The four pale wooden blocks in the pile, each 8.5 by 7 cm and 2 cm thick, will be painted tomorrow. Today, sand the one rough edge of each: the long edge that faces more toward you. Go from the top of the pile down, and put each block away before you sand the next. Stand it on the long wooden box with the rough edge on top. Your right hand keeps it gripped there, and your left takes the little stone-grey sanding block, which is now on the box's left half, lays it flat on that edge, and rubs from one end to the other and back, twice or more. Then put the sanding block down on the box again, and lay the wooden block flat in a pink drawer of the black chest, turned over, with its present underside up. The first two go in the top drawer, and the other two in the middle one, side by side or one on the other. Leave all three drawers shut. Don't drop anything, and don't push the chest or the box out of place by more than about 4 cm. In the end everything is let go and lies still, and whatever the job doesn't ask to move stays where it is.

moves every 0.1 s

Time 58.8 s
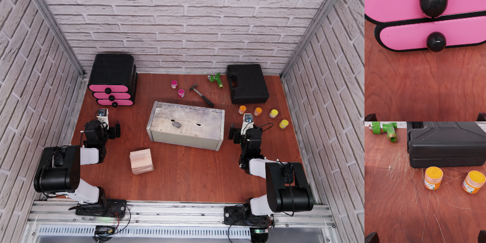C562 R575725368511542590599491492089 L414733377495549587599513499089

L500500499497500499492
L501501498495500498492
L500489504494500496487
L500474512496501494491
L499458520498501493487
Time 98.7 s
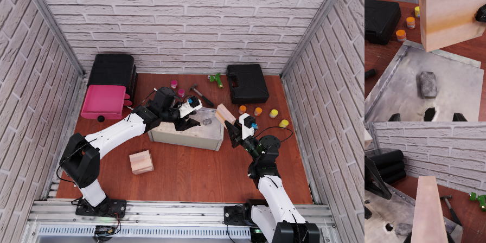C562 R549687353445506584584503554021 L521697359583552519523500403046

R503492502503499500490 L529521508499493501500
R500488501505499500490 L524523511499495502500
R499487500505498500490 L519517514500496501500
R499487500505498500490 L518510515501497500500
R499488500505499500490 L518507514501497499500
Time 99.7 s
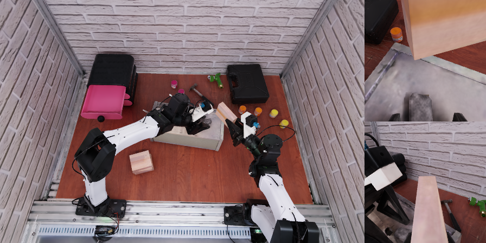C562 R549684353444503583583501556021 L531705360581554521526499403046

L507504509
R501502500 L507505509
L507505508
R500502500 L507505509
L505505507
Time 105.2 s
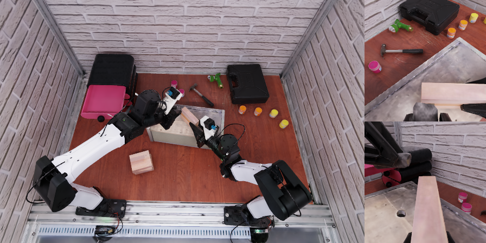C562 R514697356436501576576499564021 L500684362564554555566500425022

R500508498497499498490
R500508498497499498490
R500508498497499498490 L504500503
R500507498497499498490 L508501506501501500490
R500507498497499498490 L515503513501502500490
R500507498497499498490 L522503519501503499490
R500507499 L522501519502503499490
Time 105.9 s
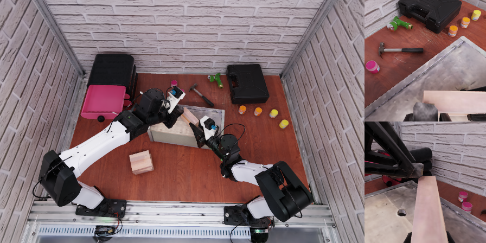C562 R514697356435502576576500565021 L503687366563556554566499425022

R500507499 L519499516503504498490
R499507499 L513502509503503498490
R499507499 L510507505502503499490
R499507499 L507510502
R499506499 L504513500
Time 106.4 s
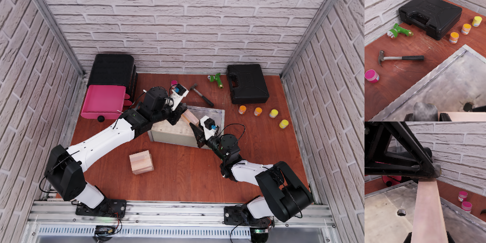C562 R514697356436502576576500564021 L506687369565552556565500424022

R499506499 L507514495499501501490
R499506499 L509514490498500502490
R499506499 L516515481497499503490
R499506499 L523514473497499503490
R499506499 L529515464496501502490
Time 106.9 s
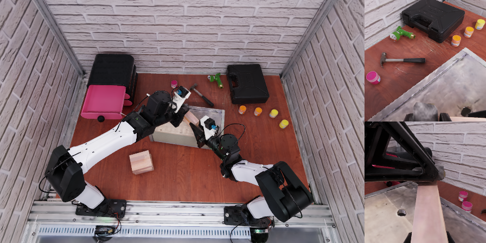C562 R514697356435502576576500565021 L509687367563550559568503426022

R499506499 L532515459495504502490
R500505499 L527514463495505502490
R500504499 L524514466494506502490
R500504499 L515514476495504502490
R500504500 L508513484495503502490
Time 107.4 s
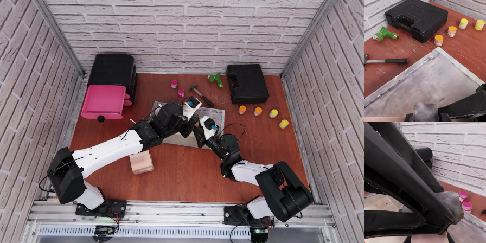C562 R514697356435502576576499565021 L517688357565550557565502424022

R500504500 L501513493495504503490
R500504500 L498513497495505503490
R500504499 L490513505496506503490
R500504500 L483513513496506503490
R500504500 L475513522497504504490
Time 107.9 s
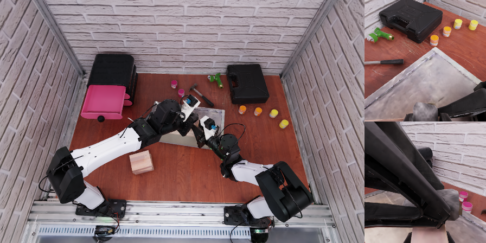C562 R514697356435502576576499565021 L516687359569550553561499421022

R500504500 L469513529497501505490
R500504499 L471514527498499505490
R500504499 L476514522498498505490
R500504499 L485514514498498506490
R500504499 L492514507497499505490
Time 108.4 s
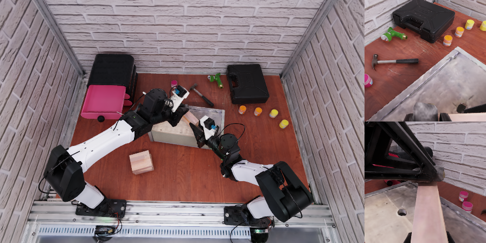C562 R514698356435502576576499565021 L507687368568550553562498422022

R500504499 L499513500497498505490
R500504499 L502513496497496505490
R500504499 L510513487497496505490
R500504499 L516513480497495505490
R500504499 L524513470497498504490
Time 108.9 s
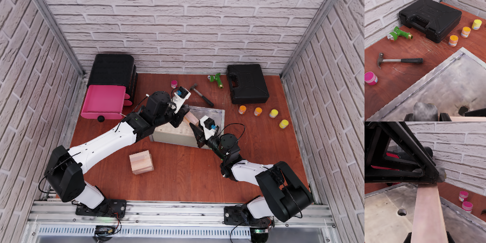C562 R514698356435502576576499565021 L509687366564550558567502425022

R500504499 L530514462496501503490
R500504499 L527514464495503503490
R500504499 L521513470495504503490
R500504499 L512513480495503503490
R500504499 L508513486495503503490
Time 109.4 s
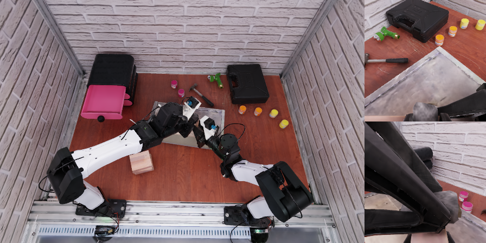C562 R514698356435502576576499565021 L517688357565550557566502424022

R500504499 L503512492495504503490
R500504499 L500512496496506503490
R500504499 L492512505496506503490
R500504499 L485513512496507503490
R500504499 L477513522496504503490
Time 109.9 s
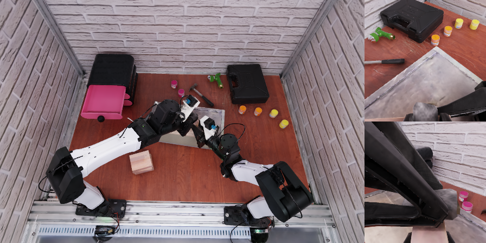C562 R514698356435502576576499565021 L515688359568550553562499421022

R500504499 L471513529497501504490
R500504499 L473513526498499505490
R500504499 L478513521498498505490
R500504499 L487513513498499505490
R500504499 L492513508498499505490
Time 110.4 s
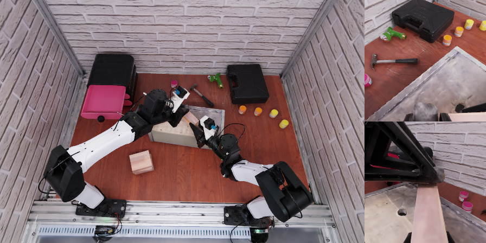C562 R514698356435502576576499565021 L508688367569550553562498422022

R500504499 L498513502498498505490
R500503499 L501513498497496505490
R500504500 L509513489497496505490
R500504499 L516513481497495505490
R500503499 L523513472497497504490
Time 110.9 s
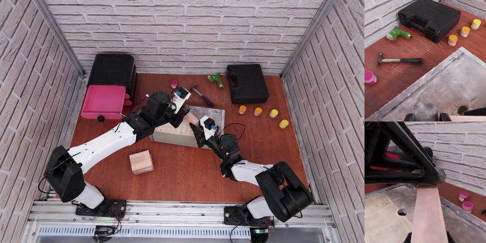C562 R514698356435502576576499565021 L509688366564550558567501425022

R500503499 L530513463496501503490
R500504500 L528513464495504503490
R500504500 L522513470495504503490
R500503500 L512513482496502503490
R500504500 L509512486496502503490
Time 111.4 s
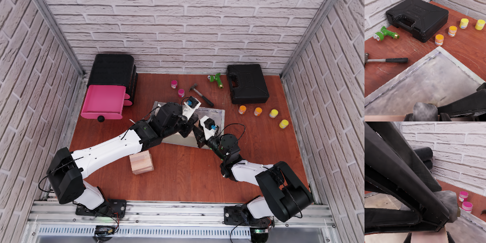C562 R514698356435502576576499565021 L516688357565550557565502424022

R500503500 L504512492496504503490
R500503500 L499512498496505503490
R500503500 L491512507496506503490
R500504500 L484512514496506503490
R500503500 L476512523497504503490
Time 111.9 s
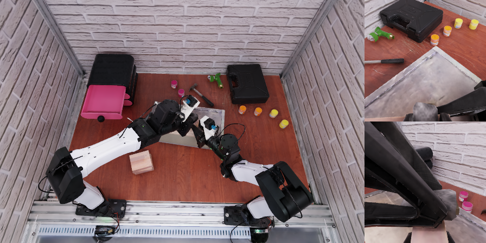C562 R514698356435502576576499565021 L515688359568550553562499421022

R500503500 L471513530498501504490
R500503500 L474514525497500505490
R500504500 L481515518497501505490
R500503500 L489510508496501506490
R500503500 L491504505496499507490
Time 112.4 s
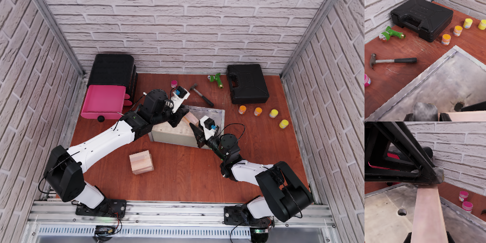C562 R514698356435502576576499565021 L507688367568551552562498421022

R500503500 L484495497497499506490
R500503500 L479486488500500503490
R500504500 L471493483502502501490
R500504500498501499490 L463502481504502499490
R500501500 L464523487504502499490
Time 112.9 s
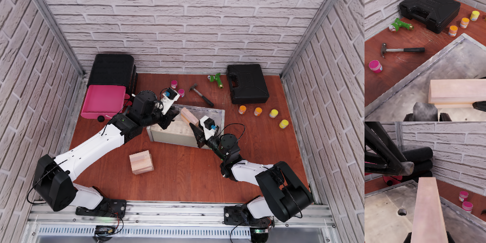C562 R514698356435502576576499565021 L496689364565553554564500424022

R500498500 L470537495503503499490
R500495500 L484537499503503499490
R500493500500501500490 L494529500503503498490
R500493501 L503515499503504498490
R500493502 L505511498502504498490
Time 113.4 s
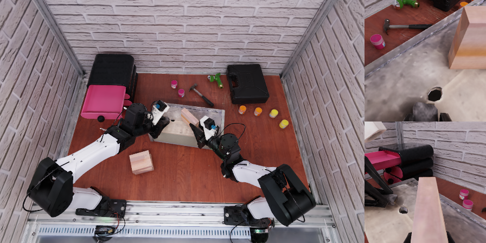C562 R514697355435504576576499565021 L487705363564555554565500424022

R500493502 L505507500501503499490
R499493502 L504505499
R499493502 L504502500
R499493502 L504501499
R500493503 L504502499
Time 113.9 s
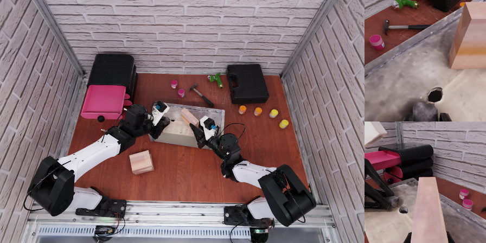C562 R514697355435504576576499565021 L487706363564554555565500424022

R500493503 L504502499
R500494503 L503502498
R500494503 L502501499
R500494503 L502500499
R500494503
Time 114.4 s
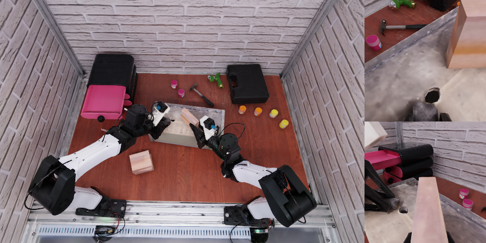C562 R514697355435505576576500565021 L488706363565554553563500423022

R500494502
R500494502
R499496502
R499496502
R499496502
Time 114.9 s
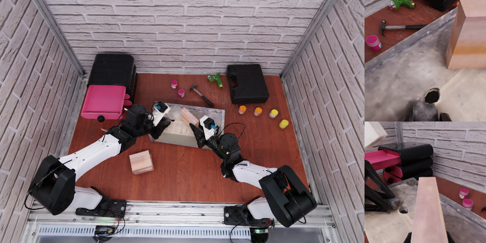C562 R514697356435505576576500565021 L488706363565554553563500423022

R500496502
R500496501
R500496501
R500496501
R500497501
R500496501
R500496501
R500497501
R500497501 L499500500500500500524
R500496500 L499500500500500500524
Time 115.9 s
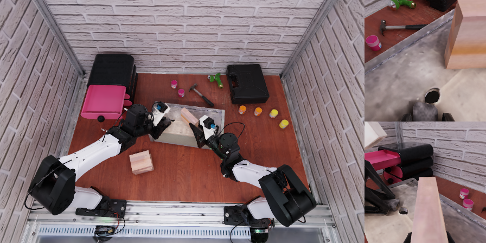C562 R514697356435505576576500565021 L488706363565554553563500423036

R501497500 L500500500500500500518
R501497500
R501497500
R500497500
R500497500499500500490 L498498498
R501498500498500499490 L497498495498501501500
R500490499497500500490 L496492490497503502500
R500483498496499500490 L494486485496506503500
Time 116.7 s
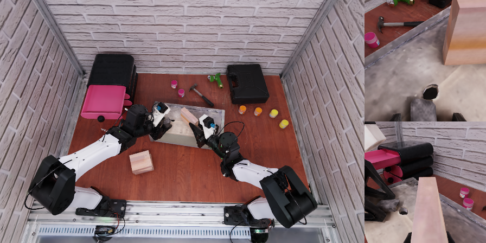C562 R514697356435507576576501565021 L488707361565556551562499422045

R498474496493497506490 L492475477496514505506
R496467493492494512490 L491467470496521505506
R492464490485490522490 L489459464496531506512
R490463487480487530490 L488458457494538507509
R490466485474485534490 L488459455494541508514
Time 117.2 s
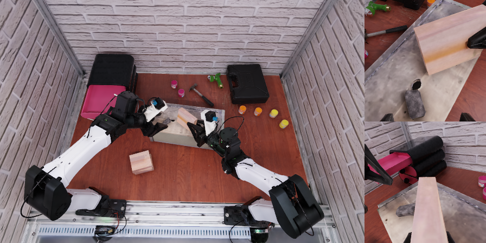C562 R511694354428513568569529567021 L484691355573560532539502408061

R492468484470484536490 L489463453493542509510
R493468482467483535490 L497476455491542511514
R492468481466482534490 L502482459490541511510
R493469479465482532490 L510489465490538510514
R494471479464482530490 L515492470491535509509
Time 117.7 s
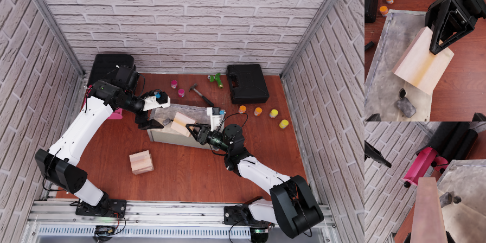C562 R509692350415511551539580547021 L487678351572569498494504400083

R496473478463482527490 L516494476493527507507
R498473479462482525490 L514494482494519504500
R499474481465483522490 L505496483494510502500
R500477482468484519490 L500497484494506501500
R501479487479488514490 L497498484494503501500
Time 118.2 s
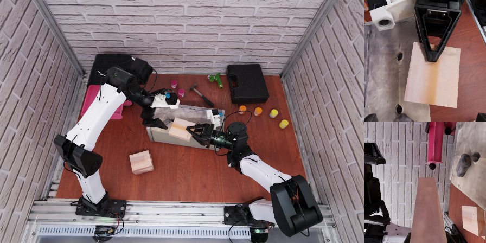C562 R509691344406509532510600502021 L492677349567573485475503403087

R502479492490492510490 L499497487495503500500
R502478496499495507490 L499497488495502500500
R502478498505497505490 L500497489495502499500
R502479499507498504490 L500498491496501500500
R502479500509498504490 L500499494497501500500
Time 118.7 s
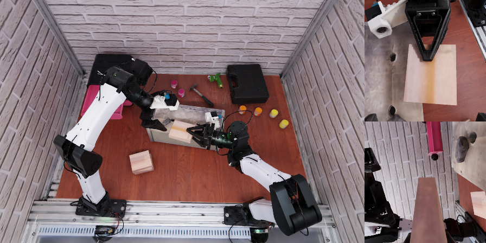C562 R509691343404508527505599489021 L491676347567572482474500404087

R502479501509499504490 L500499496
R502481501509499503490
R501486500507499502490
R501492499505500501490
R501496499
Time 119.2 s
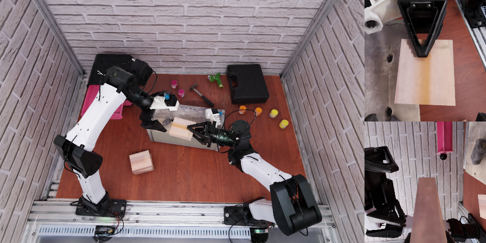C562 R509686343404503527502600496021 L491676346567572480473499404087

R501498499
hold
hold
hold
R500503500
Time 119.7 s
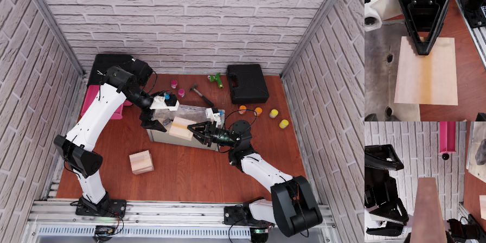C562 R509685343404502527502600498021 L491676346567572480473499404087

R500503500
R500503500
R500503500
R500503500
R500503500 L505501501500500499500
R500503500 L511502501501500498500
R500503500 L520505499501502498500
R500503500 L527509497501503498500
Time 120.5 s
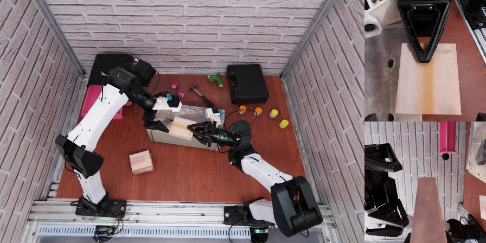C562 R509685343404502527502600499021 L494676345567571481472501404087

R501503500 L527512496
R501503500 L524515496499501499500
R500503500 L517515498
L513514500
L511512500
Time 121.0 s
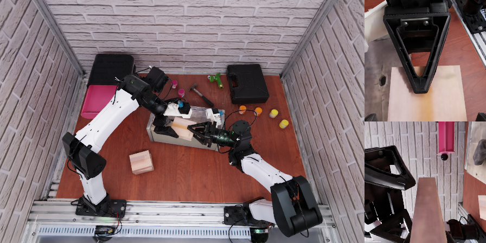C562 R509685343404503527502600498021 L503682342567571477467500406087

L509509499500498500500
L506506498
L503504498500498501500
hold
L499498500
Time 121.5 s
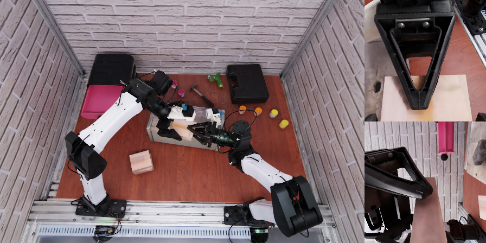C562 R509685343404503527502600498021 L506685341567570476467498406087

L498498500
L497498500
L498498500
L497498500
L497498500
L497498500
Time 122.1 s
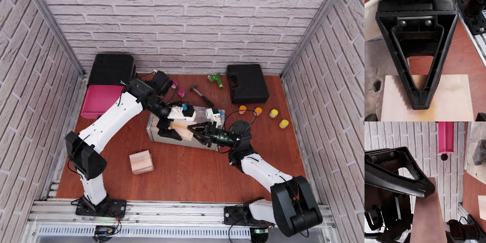C562 R509685343404503527502600498021 L506686341566571476468498405087

L498497500
L499496500
L499497499
hold
hold
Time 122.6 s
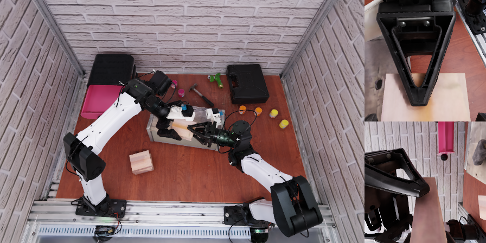C562 R509685343404503527502600498021 L505685341567571477469499405087

hold
hold
L500500500500501500467
L500500500500501500467
L500501500500500500482
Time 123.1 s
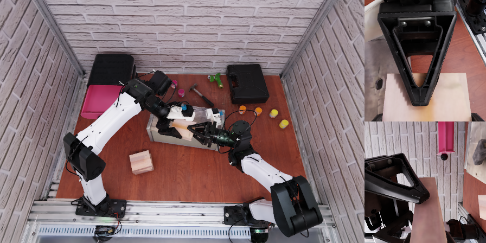C562 R509685343404503527502600498021 L505685341567571478469499405072

L500500500499500500483
L500500500499500500483
hold
R500500501500500500528
R500500501500500500528
R500500501499500500521
L502499501
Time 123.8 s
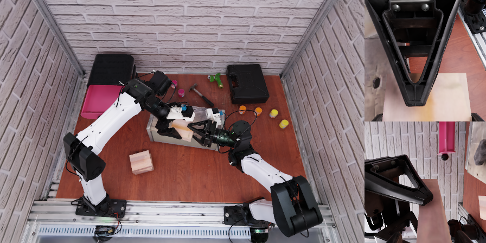C562 R509685343404502527502600498047 L505685341566572477469498405072

L502499502
L502499502
R503501497499498500500 L498499502501501499490
R507501495499497500500 L494498502
R516501491499497500500 L484497507501499499490
R524501486499496500500 L475496512501496499490
R528502483499496500500 L461495522501486498490
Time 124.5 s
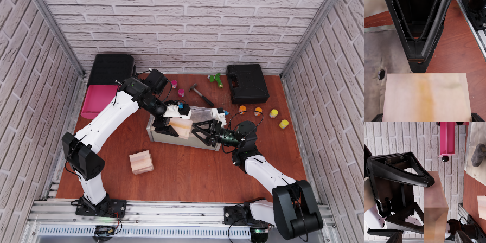C562 R515684343404501528501600499047 L500686345566572480472498404072

R529504483498496500500 L452494526501479498490
R522506487497497499500 L444490528501471498490
R516507490497498499500 L441486533503465497490
R507506491497497499500 L439488535503462498490
R503508492497497499500 L438492537503461499490
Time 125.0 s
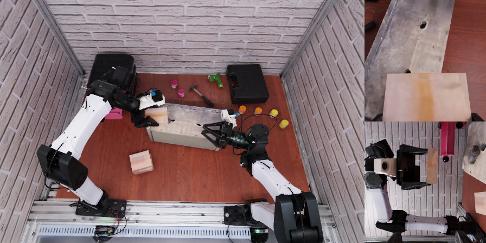C562 R523683341405501530501600500047 L480685355570572502507497400072

R500508493496497499500 L439494538503461500490
R500507494497497499500 L438495539503461500490
R500507494497498500500 L436495539503460500490
R500506495 L434493540504460500490
R500505496 L434493540504459501490
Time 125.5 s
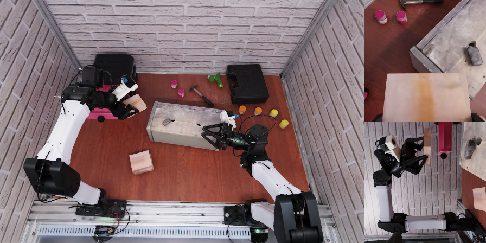C562 R523685340404502528501600498047 L452686371557573537558496419072

R500501497 L434492540505458501490
L437494537505457501490
L438494534506456501490
L442495530506456502490
L445494528507456502490
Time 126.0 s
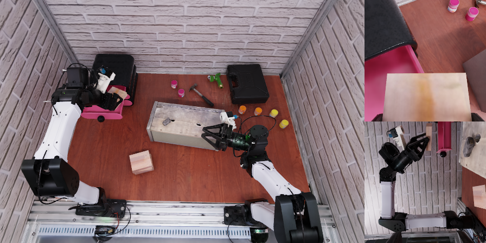C562 R523685339404502527501600497047 L431689383531576558590496457072

L449494526507459502490
L451494525507461503490
L461494521507470503490
L470496517506479503490
L479497514505487502490
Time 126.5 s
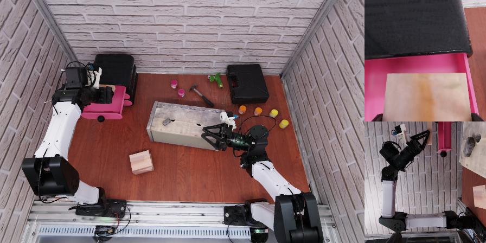C562 R523685339404502527501600497047 L419690389509575565599498489072

L484496511505491502490
L487495510505493502490
L489493509505495503490
L490493509505495503490
L490493509505496503490
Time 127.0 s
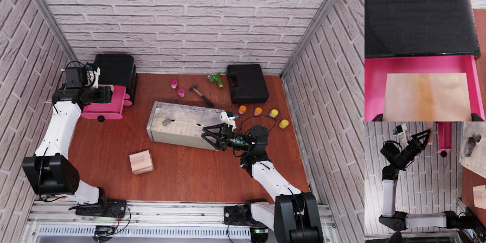C562 R523685339404502527501600497047 L418691389507576565600497492072

L492493508505496502490
L494495506504497502490
L497497504503499501490
hold
hold
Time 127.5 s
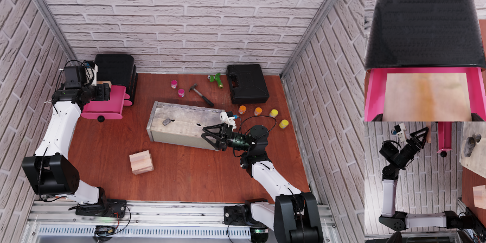C562 R523685339404502527501600497047 L416689392503572569600500496072

L501502498
L501501498
L501500498
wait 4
L500501501
L500503503502500500490
L500511505
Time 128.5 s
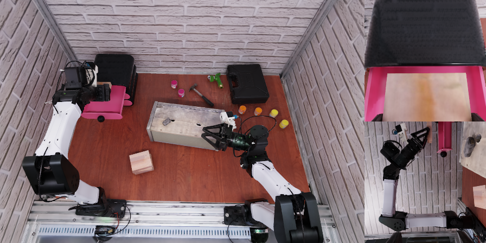C562 R523685339404502527501600497047 L416691392503572569600500496072

L500518507503500501490
L499521508503501501490
L499522509503501501490
L499521509503501500490
L499521509
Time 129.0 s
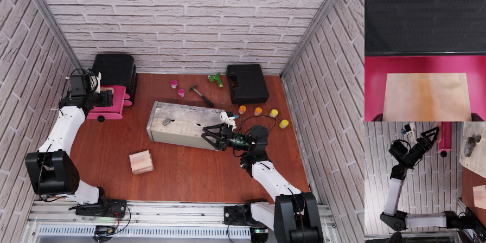C562 R523685339404502527501600497047 L416701392503573569600500496072

L500520508501501500490
L501518507
L502512506
L502509505500501500490
L502506504
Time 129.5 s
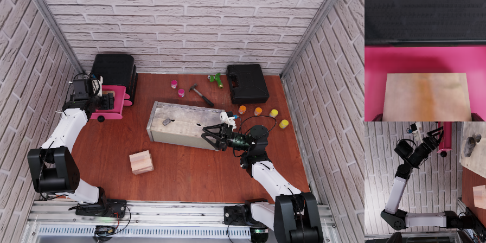C562 R523685339404502527501600497047 L415706392503573568600500496072

L502504505
L502503504
L502503504
L502503504
L502503504
L502502503
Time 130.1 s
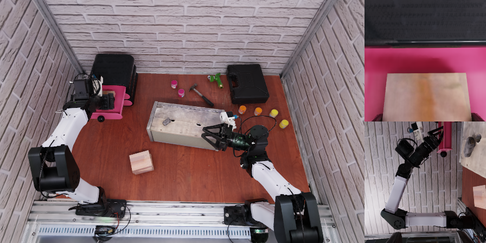C562 R523685339404502527501600497047 L415707393503573568600500496072

L502500502
hold
hold
L501500501500500500514
L500500500500500500510
